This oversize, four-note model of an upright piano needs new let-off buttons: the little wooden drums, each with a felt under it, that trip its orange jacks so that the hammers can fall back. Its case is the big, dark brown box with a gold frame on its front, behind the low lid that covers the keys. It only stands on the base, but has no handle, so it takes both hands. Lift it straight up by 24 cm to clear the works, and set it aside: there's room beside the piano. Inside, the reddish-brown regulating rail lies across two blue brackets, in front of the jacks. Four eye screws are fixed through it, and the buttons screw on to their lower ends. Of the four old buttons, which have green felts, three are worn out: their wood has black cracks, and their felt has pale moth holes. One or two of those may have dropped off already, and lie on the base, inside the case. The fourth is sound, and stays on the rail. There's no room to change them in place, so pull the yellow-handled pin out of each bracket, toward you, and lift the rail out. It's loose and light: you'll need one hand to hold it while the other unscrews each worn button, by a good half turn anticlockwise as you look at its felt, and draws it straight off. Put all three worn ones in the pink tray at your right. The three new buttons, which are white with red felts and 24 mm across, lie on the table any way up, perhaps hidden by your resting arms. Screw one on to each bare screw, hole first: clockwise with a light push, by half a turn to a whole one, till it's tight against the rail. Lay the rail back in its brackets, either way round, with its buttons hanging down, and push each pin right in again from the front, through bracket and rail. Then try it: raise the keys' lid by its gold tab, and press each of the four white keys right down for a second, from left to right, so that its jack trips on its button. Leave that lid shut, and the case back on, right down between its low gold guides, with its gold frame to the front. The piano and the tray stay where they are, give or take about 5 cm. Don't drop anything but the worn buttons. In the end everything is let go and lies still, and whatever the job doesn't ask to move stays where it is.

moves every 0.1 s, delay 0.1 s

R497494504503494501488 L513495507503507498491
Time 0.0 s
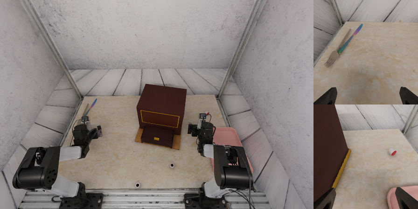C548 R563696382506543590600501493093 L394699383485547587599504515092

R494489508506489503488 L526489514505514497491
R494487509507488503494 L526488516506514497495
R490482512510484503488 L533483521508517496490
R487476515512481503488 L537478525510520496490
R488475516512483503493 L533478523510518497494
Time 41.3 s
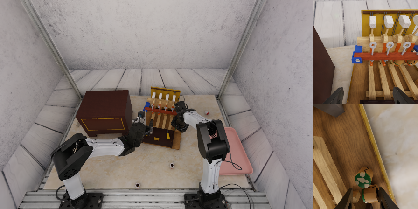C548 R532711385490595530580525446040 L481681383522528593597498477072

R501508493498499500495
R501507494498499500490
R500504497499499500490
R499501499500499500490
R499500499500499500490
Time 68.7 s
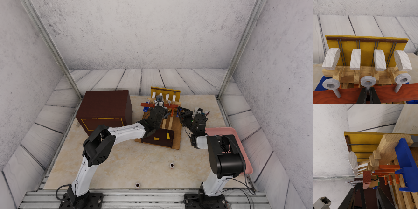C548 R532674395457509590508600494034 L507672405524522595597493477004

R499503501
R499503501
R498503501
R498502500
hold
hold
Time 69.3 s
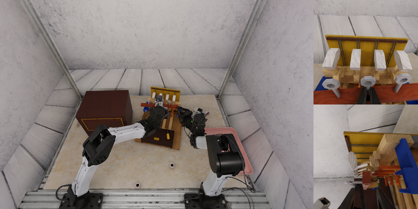C548 R532674395457508590507600495034 L507672405524522595597493477004

R501502499
R500502499
R500503499
R498504505500500501500
R495505510501500501500
R494504512
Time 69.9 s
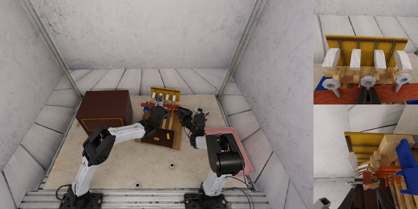C548 R531676396457508590507600494034 L507672405524522595597493477004

R494497513503500501500
R495491512505500501500
R496491513504500501500 L502500500
R498491511504501500500 L503500499
R500492511503501500500 L504500498
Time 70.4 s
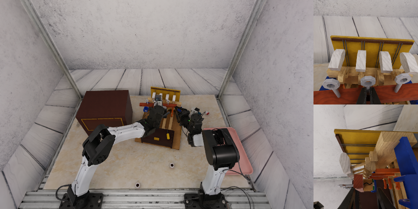C548 R528677399455507589507600495034 L504672406521521595598493480004

R500492512503502500500 L506500497
R499493513502502500500 L507501497
R501493512502502500500 L508500496499503500497
R503493510502503500500 L510501495499504500497
R504493508502503500500 L510501494499504500497
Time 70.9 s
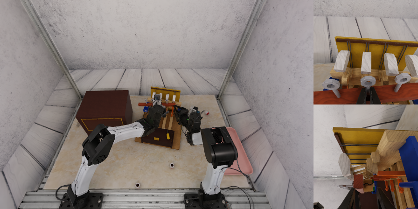C548 R527677401455507589507600496034 L503671407519521596598493482004

R504493508502503500500 L510501494499504500497
R504493508502503500500 L510501495499504500497
R504493508502503500500 L509501495499504500497
R503494506 L509501495499504500497
R502494504 L508501496499503500496
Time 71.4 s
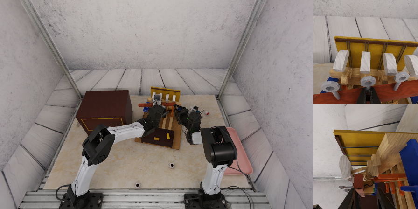C548 R528676403457505590507600497034 L506672406523522595597492478004

R501498501
R499505497 L480496514502492500496
R496505495498497500500 L475495519502491500496
R496505495498497500500 L477495516502491500496
R496505495498497500500 L483495511502493500496
